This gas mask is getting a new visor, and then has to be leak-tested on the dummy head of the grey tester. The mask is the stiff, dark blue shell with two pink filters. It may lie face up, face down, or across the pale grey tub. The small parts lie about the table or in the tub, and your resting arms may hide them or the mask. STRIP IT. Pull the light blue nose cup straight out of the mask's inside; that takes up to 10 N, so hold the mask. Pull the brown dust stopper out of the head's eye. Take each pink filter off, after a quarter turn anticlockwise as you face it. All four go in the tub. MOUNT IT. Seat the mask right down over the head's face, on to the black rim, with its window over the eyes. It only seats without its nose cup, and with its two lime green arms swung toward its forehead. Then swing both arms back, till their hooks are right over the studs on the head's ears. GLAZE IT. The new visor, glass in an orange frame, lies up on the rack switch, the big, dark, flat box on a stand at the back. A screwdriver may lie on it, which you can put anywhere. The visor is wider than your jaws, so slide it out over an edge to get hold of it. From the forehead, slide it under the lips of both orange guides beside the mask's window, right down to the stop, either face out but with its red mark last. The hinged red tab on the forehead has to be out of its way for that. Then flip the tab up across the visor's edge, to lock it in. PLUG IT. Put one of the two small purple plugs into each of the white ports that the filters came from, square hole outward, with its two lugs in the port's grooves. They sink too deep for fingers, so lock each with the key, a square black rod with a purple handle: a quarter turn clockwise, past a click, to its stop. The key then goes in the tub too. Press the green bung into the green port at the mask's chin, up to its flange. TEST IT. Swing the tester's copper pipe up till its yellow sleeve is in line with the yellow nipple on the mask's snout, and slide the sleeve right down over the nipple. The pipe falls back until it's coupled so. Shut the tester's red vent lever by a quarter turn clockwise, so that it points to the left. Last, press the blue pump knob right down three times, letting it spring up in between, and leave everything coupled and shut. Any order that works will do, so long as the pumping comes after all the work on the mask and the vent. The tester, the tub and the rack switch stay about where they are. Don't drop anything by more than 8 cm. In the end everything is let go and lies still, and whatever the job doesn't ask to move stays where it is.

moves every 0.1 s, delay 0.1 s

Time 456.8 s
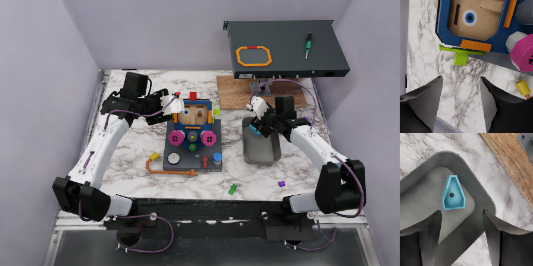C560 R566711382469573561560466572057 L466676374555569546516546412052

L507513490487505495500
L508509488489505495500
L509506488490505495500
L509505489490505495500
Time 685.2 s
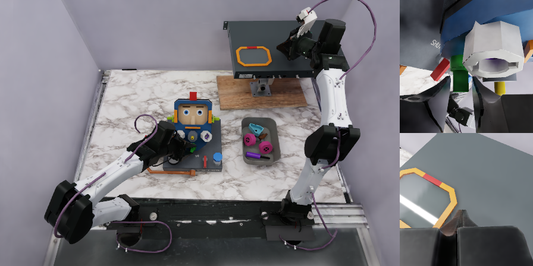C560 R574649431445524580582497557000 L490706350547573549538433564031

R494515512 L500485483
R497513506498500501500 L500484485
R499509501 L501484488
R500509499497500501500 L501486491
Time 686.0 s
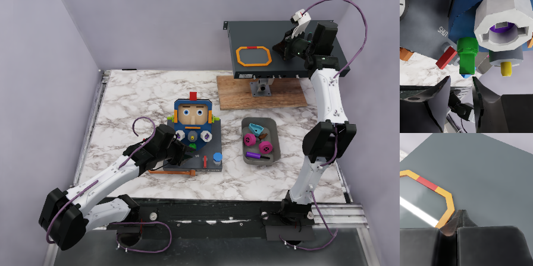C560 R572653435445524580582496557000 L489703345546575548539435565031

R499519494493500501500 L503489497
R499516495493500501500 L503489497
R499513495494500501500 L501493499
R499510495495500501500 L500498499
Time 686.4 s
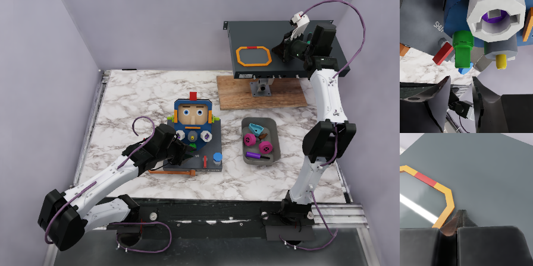C560 R572655434445525580582498557000 L490701344547574548538434565031

R499509495495500501500 L499502499
R499509495495500501500 L499502499
R499508495496500501500
R500507496497500500500
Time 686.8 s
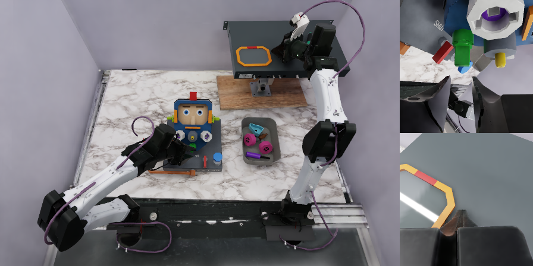C560 R572656434445526579582499557000 L490700344546574548537434566031

R500506497497500500500
R500506497497500500500
R499506497497500500500
R500506497497500500500
R500506497497500500500
R500506497497500500500
R500506498
R500506498
R500506498
R500505498
R500505499
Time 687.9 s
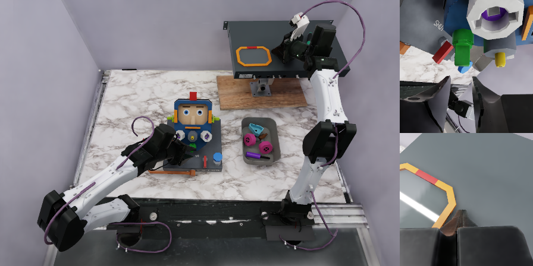C560 R572656433445527579582499557000 L490700344546574548537434565030

R500505499
R500505500
R500505500
R500505500
R500504500
R500503501
R500503501
R500503501
R500503500
R500503500
R500503500
R500503501
R500503500
R500503500
R500503500
R498503501 L505495500504501506470
R495503502 L510490498508502512470
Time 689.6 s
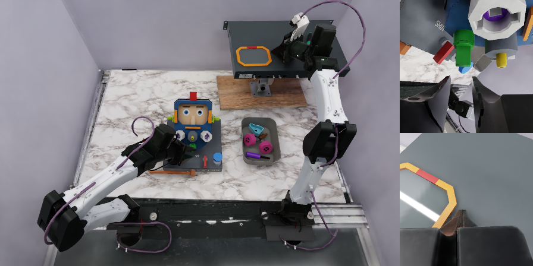C560 R572656433445527579582500557000 L490701344546575548538434565025

R493503502 L513488498512502518481
R491503503 L512487501514501521500
R486503504 L507493504515499523500
R481503506 L503499505515498525500
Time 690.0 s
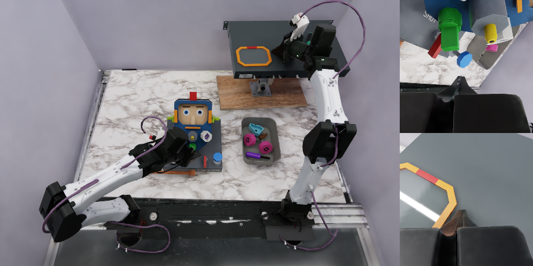C560 R572656433446527579582500557000 L497697341541574553550433555000

R477503507 L502503505516497526500
R475503508 L501504506516497526500
R474503509 L501506506517497526500
R475504509 L501507507517497526500
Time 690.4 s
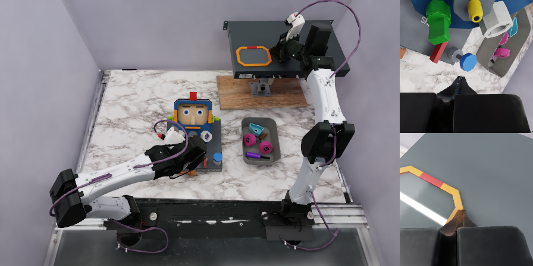C560 R569656434447529580583499555000 L502699339527573562566439544000

R474504510 L502510506518498526500
R473504510 L502512506518498525500
R472504510500498502500 L502515506519498525500
R472504510500498502500 L502515507519498524500
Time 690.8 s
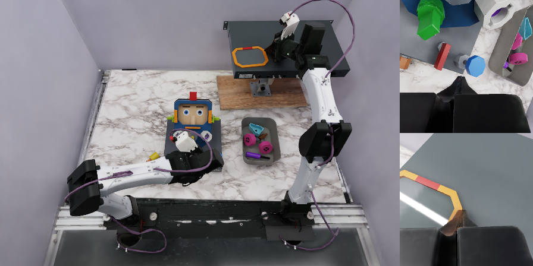C560 R564656434448529580583499555000 L506704338514569571579449534000

R477504509500498502500 L500508508515498519500
R479504508501498502500 L499505508514498516500
R481504507501498502500 L498502509513498513500
R481504507501498503500 L499504507512498513500
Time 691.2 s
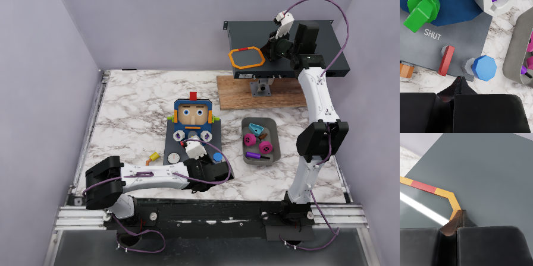C560 R561656435448530580584499555000 L508710338504562579587459527000

R481504507501497503500 L499505505510499512500
R482505507501497503500 L500503506510499510500
R483504507501497502500 L499498506509498507500
R481504507501497502500 L499495506507498505500
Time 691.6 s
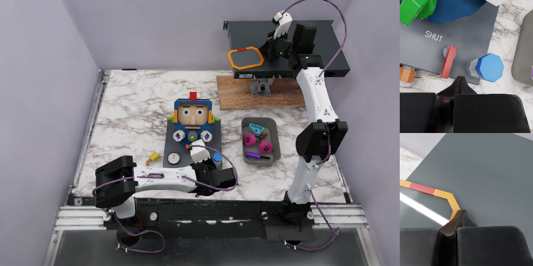C560 R559656435448530580584499554000 L509714337500557582591466524000

R478504507501497502500 L498494506506498504500
R476504507501496502500 L498492506505498503500
R477504507501496502500 L498492506505498503500
R481504507501496502500 L498493506505498503500
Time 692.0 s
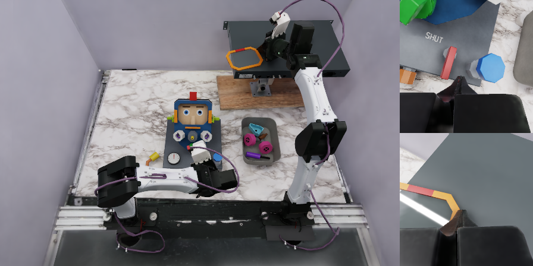C560 R557656435449530581584499554000 L509715338499556583591467523000

R484504506501497502500 L498494505504498503500
R485505506500497502500 L496498503503499503500
R485504506500497502500 L496500501501499503500
R486505506500497502500 L497501500
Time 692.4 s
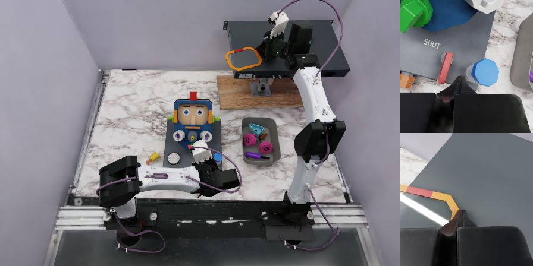C560 R556656436449530580584499554000 L509713339497552585592467523000

R486504506501497503500 L498501499
R487504506501497503500
R487505506501497502500
R487505506501497502500
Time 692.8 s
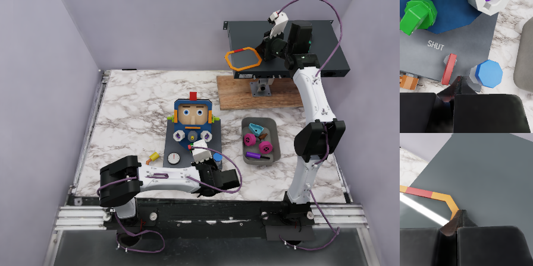C560 R556656436449530580584499554000 L508713339496552585592469523000

R488505505501497502500
R489505505500497502500
R490505505500497502500
R490505505500497502500
R490505505500497502500
R490504505500497502500
R490504505500497502500
R490505505501497501500
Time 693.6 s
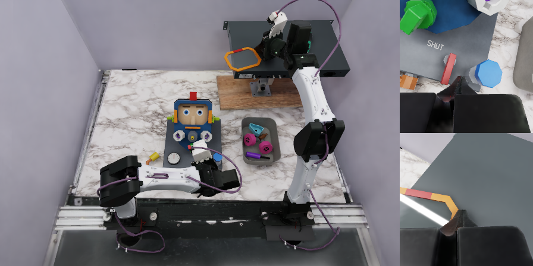C560 R555656436448529580584500554000 L509713339496552585592469523000

R492504503501497501500
R495505502
R497505501
R498505500
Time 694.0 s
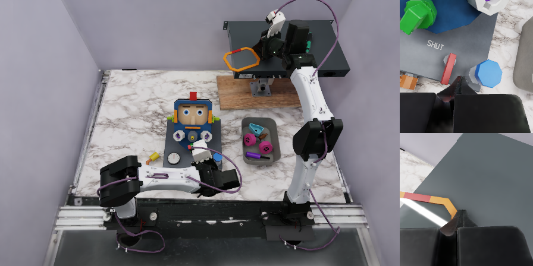C560 R553656437446527580583499556000 L509713339496552585592469523000

R499505500
R499505500
R499505500
R499505500
R499505500
R499505500
R499505500
R499505500
R499505500 L501505499
R499505500 L502511499
R499505500 L502516498
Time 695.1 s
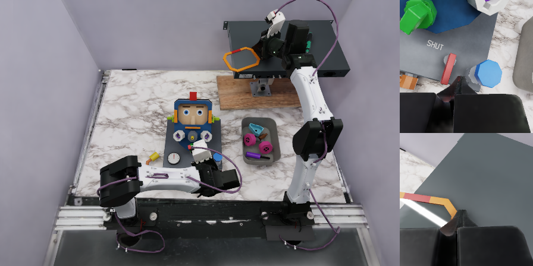C560 R553656437446527580583499556000 L509713339496552586592468523000

R499505500 L501521498499501500500
R499505500 L499525497
R499505500 L497527497
R499505500 L493522496
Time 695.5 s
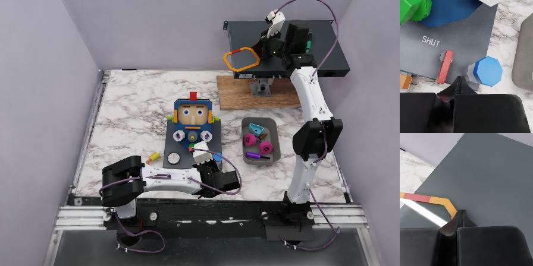C560 R553656437446527580583499556000 L510716339498551586591466523000

R499505500 L489517494
R499505500 L484512494
R499505500 L482508494
R499505500 L481504496
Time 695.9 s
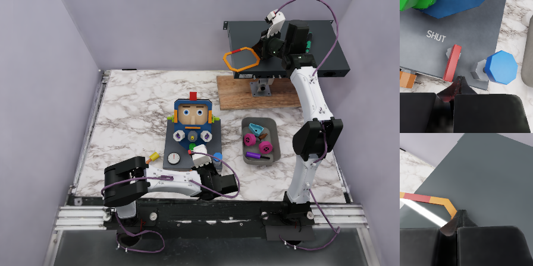C560 R553656437446527580583499556000 L508721338497552585592469522000

R499505500 L481500498
R499505500 L479501500
R499505500 L477504502
R499505500 L477505505
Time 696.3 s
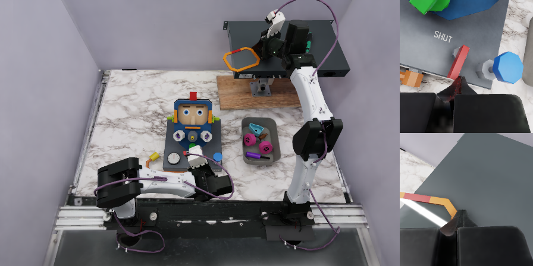C560 R553656437446527580583499556000 L506720337499552586591465522000

R499505500 L477506508499500503500
R499505500 L478506509499501504500
R499505500 L477506512499500505500
R499505500 L478506514499500505500
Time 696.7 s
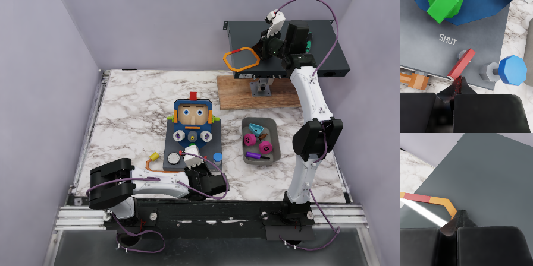C560 R553656437446527580583499556000 L503719338501552586590463521000

R499505500 L481507514499500505500
R499505500 L482507512499500505500
R499505500 L483507511499500505500
R499505500 L484506511499499505500
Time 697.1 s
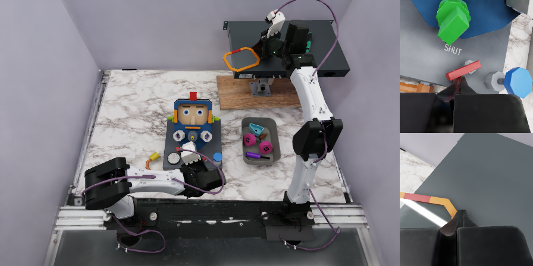C560 R553656437446527580583499556000 L501720341501552585591463521000

R499505500 L484505512499499504500
R499505500 L485504510500499504500
R499505500 L487504507500499503500
R499505500 L488504505500499503500
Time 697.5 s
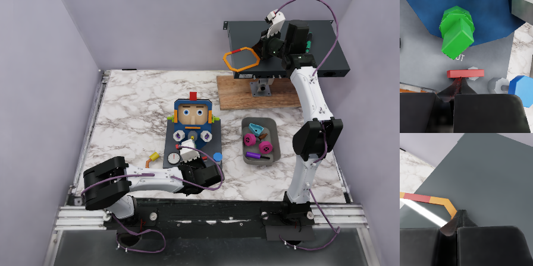C560 R553656437446527580583499556000 L499720343500553585591465521000

R499505500 L488504504500499503500
R499505500 L488504504
R499505500 L488504504
R499505500 L490503504
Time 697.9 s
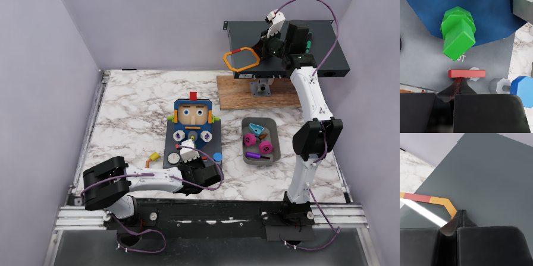C560 R553656437446527580583499556000 L499721343500553585592466521000

R499505500 L493501503
R499505500 L497499502
R499505500
R499505500
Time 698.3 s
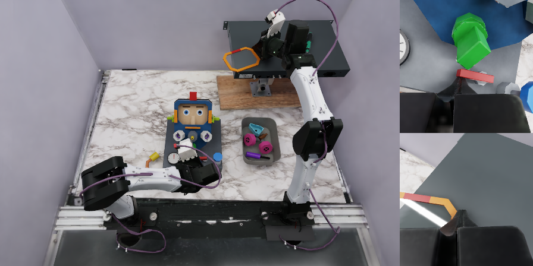C560 R553656437446527580583499556000 L496721344498553585592468522000

R499505500
R499505500
R499505500
R499505500 L503499496
R499505500 L505499491
R499505500 L506499487
R500505500 L506499484
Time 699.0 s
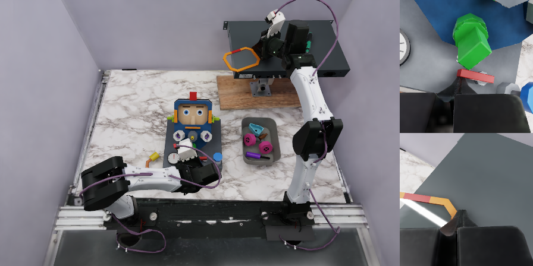C560 R553656437446527580583499556000 L496722344498553585592468522000

R499505500 L506498490
R499505500 L503498499
R499505500 L500499506
R499505500 L499499509
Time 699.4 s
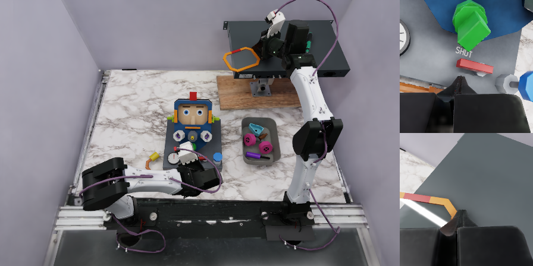C560 R553656437446527580583499556000 L497721341499553585592467522000

R499505500 L500499509
R499505500 L500499509
R499505500 L501500508
R499505500 L501501507
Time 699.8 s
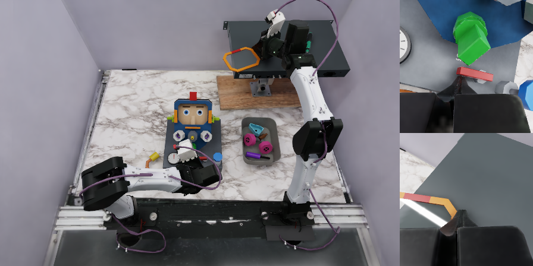C560 R553656437446527580583499556000 L496721344498552585592467523000

R499505500 L501502504
R499505500 L501502502
R499505500 L501502502
R499505500 L501502502
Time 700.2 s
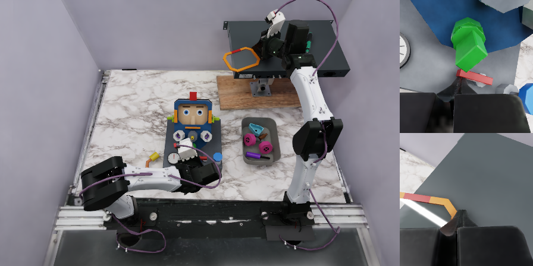C560 R553656437446527580583499556000 L496721344498552585592468522000

R499505500 L501502501
R499505500 L501502502
R499505500 L501502502
R500505500 L501501501
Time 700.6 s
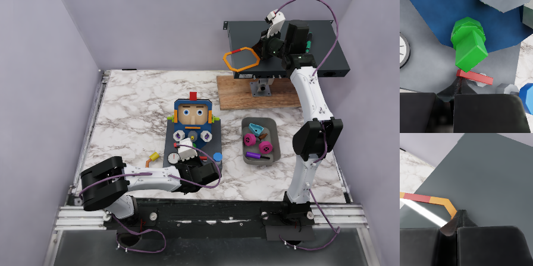C560 R553656437446527580583499556000 L496721344498553585592468521000

R499505500
R499505500
R499505500
R499505500
R499505500
R499505500
R499505500
R500505500
R499505500 L503495496500499499536
R499505500 L505490490500499499536
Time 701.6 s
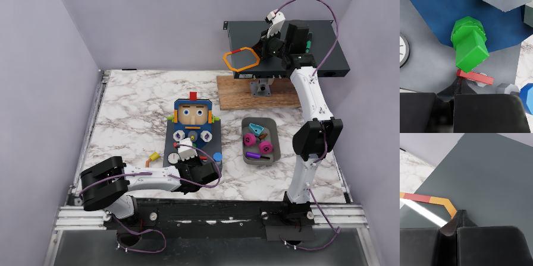C560 R553656437446527580583499556000 L496721344498553585592468521003

R499505500 L507485485501499499530
R499505500 L513477484503499497500
R500505500 L513475481503500498500
R499505500 L506479476
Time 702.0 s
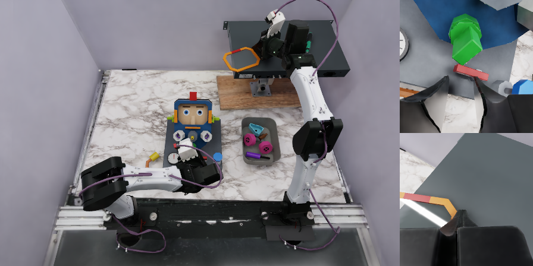C560 R553656437446527580583499556000 L498718343498553585591465524035

R499505500 L496469469500501504500
R499505500 L489454463500502505500
R499505500 L487438477501503502500
R499505500 L485428494502505500500
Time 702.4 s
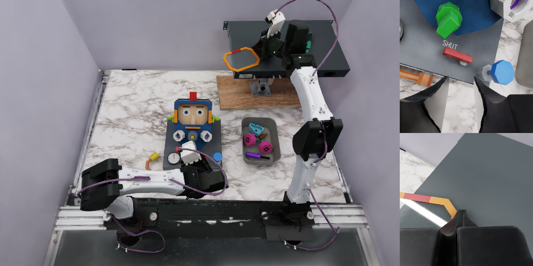C560 R553656437446527580583499556000 L502709336501553585590462523035

R499505500 L483427512502506500500
R499505500 L486430521502508501500
R499505500 L491435524501511501500
R499505500 L497440523500515501500
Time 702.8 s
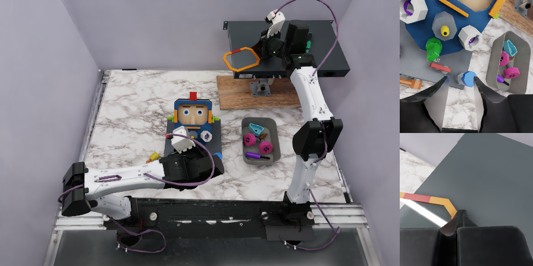C560 R553656437446527580583499556000 L499685341506548587585451521035

R499505500 L504441523499518498500
R499505499 L509439524500520495500
R499505500 L513439526500522492500
R499505500 L515440527501524491500
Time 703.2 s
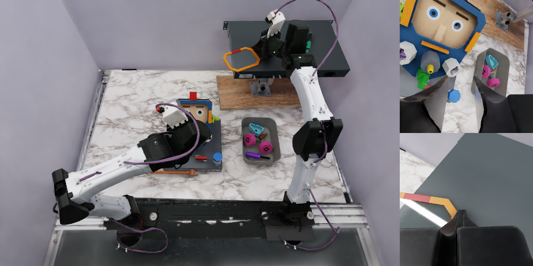C560 R553656437446527580583499556000 L496667354513546588583446516035

R499505500 L518442529501526489500
R499505500 L523445532501527488500
R500505500 L527453536501529486500
R499505500 L529457539502531485500
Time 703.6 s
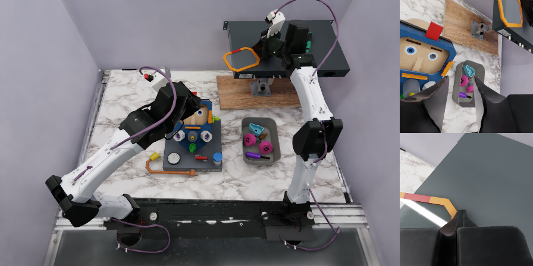C560 R553656437446527580583499556000 L494649369527541587576435507035

R499505500 L529468535503531484500
R499505500 L530473530504530484500
R499505500 L531477523505529484500
R499505500 L530480523506528483500
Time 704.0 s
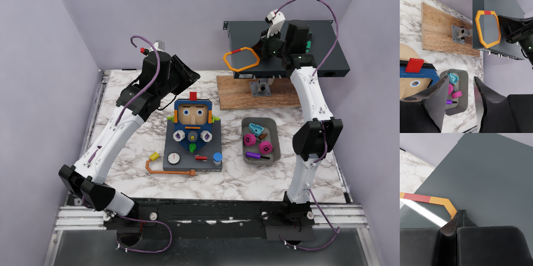C560 R553656437446527580583499556000 L493643387544536582567425498035

R499505500 L529482525507527482500
R499505500 L528485524508526482500
R499505500 L525491526507524482500
R499505500 L525495523508524482500
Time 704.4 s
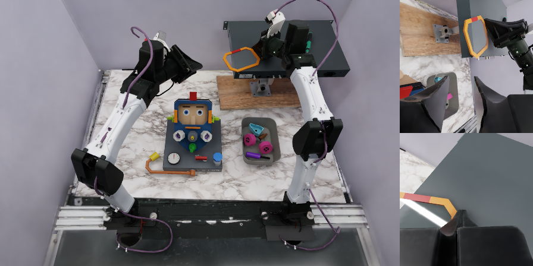C560 R553656437446527580583499556000 L496645400560528575555417488035

R500505500 L525498522508523482500
R500505500 L522495510507520486500
R499505499 L522504508506519487500
R499505500 L521512507505518488500
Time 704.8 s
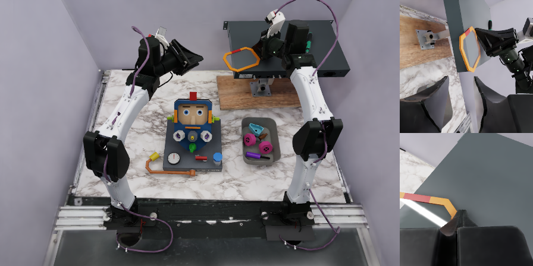C560 R553656437446527580583499556000 L497648412570516569541411479035

R500505500 L520519512506518488500
R499505499 L524524515504517490500
R499505499 L528522512503515492500
R500505500 L529511504503514494500
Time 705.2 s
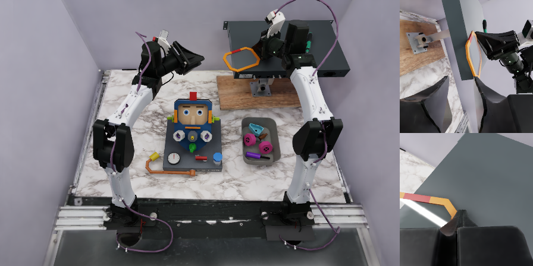C560 R553656437446527580583499556000 L499657420576507564530408475035

R500505500 L530496498505512495500
R499505499 L531484494507511496500
R499505499 L532480492507510496500
R499505500 L531485488506510498500
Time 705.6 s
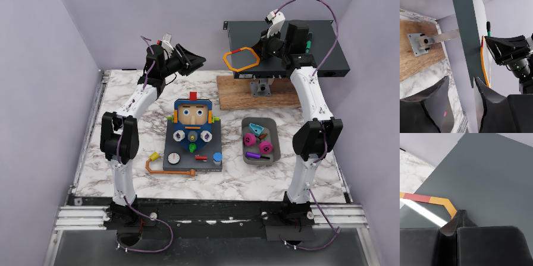C560 R553656437446527580583499556000 L501662425578505562526407474035

R500505499 L532492488503509499500
R500505499 L530496488502509499500
R499505499 L530496490502508499500
R500505499 L529496491502508499500
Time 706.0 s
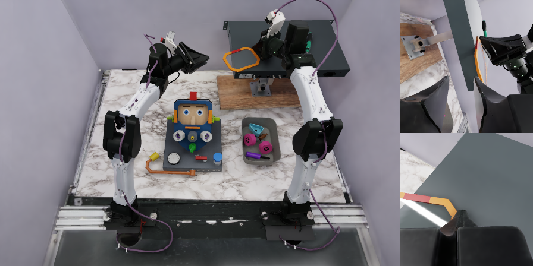C560 R553656437446527580583499556000 L504661426579502561524407472035

R499505499 L529495491502508499500
R500505499 L528494491502507499500
R500505499 L525493490502507500500
R499505499 L523493489502507500500
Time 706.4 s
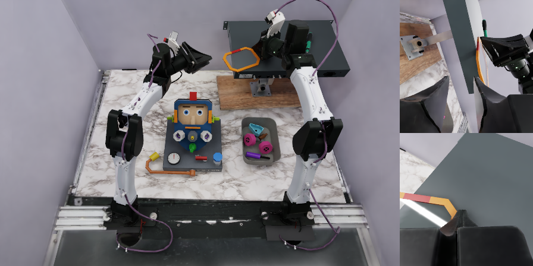C560 R553656437446527580583499556000 L507662427580502560524407471035

R500505499 L521493488502507500500
R500505499 L521495487501507500500
R500505499 L521497487501507500500
R500505499 L521497487501507500500
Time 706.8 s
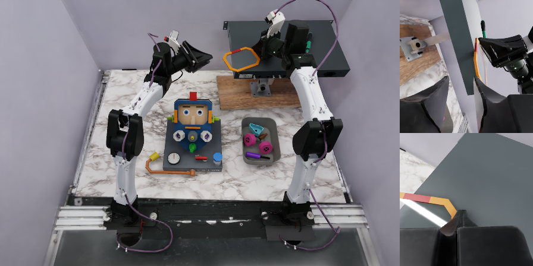C560 R553656437446527580583499557000 L507661427580501560523407470035

R500505499 L519498488500506500500
R500505499 L513499491500505500500
R499505499 L505500495
R499505499
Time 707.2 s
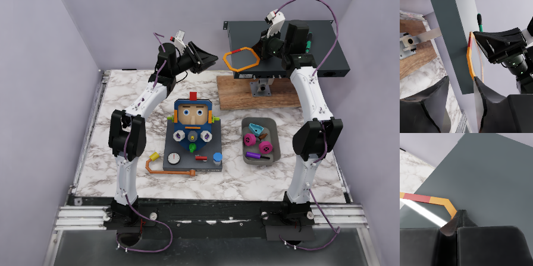C560 R553656437446527580583499557000 L513660424583500556522408468035

R500505499 L497502500
R500505500 L497502501
R500505499 L497502502
R500505499 L497502502
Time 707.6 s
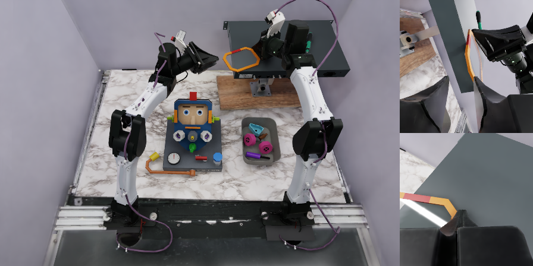C560 R553656437446527580583499557000 L513660424584500555521408468035

R500505499 L497501502
R500505499 L498500501
R499505499
R500505499
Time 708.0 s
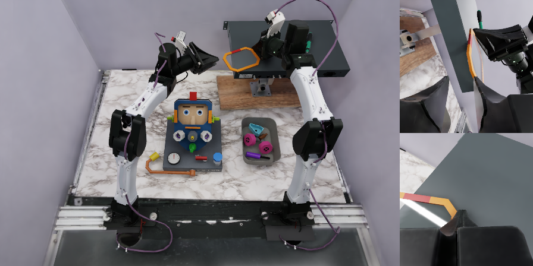C560 R553656437446527580583499557000 L513660424584501555522407469035

R500505499
R500505499 L504498502494500496500
R500505499 L509497504487500491500
R499505499 L513496505481500487500
R500505499 L514498507477500485500
R500505499 L518499506479500486500
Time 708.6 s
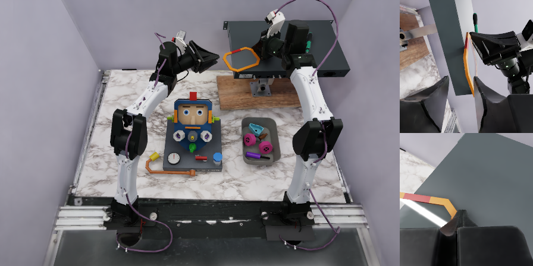C560 R553656437446527580583499557000 L514659425584500555515404478035

R500505499 L522498506482500488500
R500505499 L523498505488500492500
R500505499 L522498505493499495500
R500505499 L517499505496499497500
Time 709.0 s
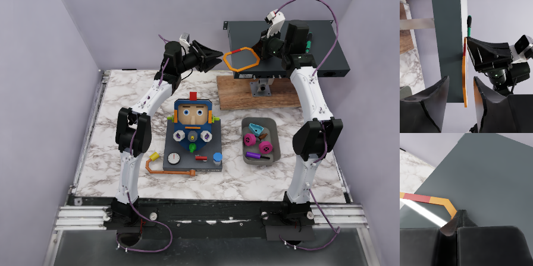C560 R553656437446527580583499557000 L519659428584500554504400493035

R500505499 L512500504497498499500
R500505499 L511501504
R500505499 L511501504
R499505499 L514501504
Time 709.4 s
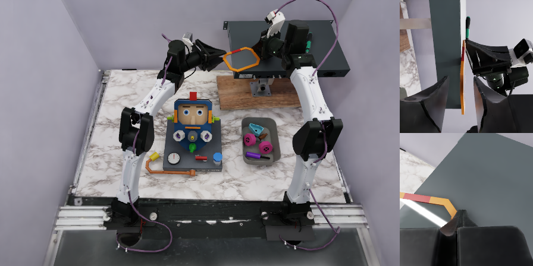C560 R553656437446527580583499557000 L521658429584500554503400495035

R500505499 L515502504
R500505499 L513503503
R500505499 L510503502
R500505499 L507502501
